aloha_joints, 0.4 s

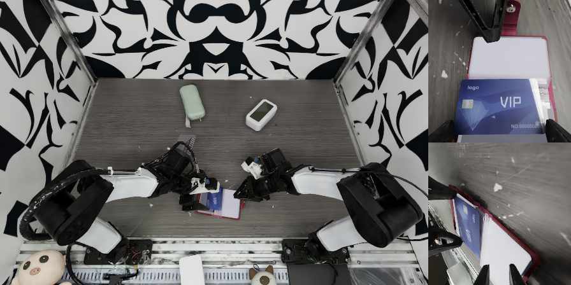R joints 28 88 28 -7 -42 32, 176 -76 29, -7 73 -68, 7 -67 -74, 18. L joints -37 91 32 1 35 47, 176 35 27, -6 -70 -71, -100 10 -2, 85. Camera -93 18 839, 51 -1 -86, 0 -100 1
[-0.650, 1.585, 0.560, 0.009, 0.608, 0.822, 0.93, 0.496, 1.537, 0.497, -0.125, -0.739, 0.563, 0.19]

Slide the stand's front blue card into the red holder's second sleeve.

[-0.673, 1.581, 0.555, 0.007, 0.606, 0.818, 0.87, 0.492, 1.575, 0.489, -0.152, -0.698, 0.573, 0.20]
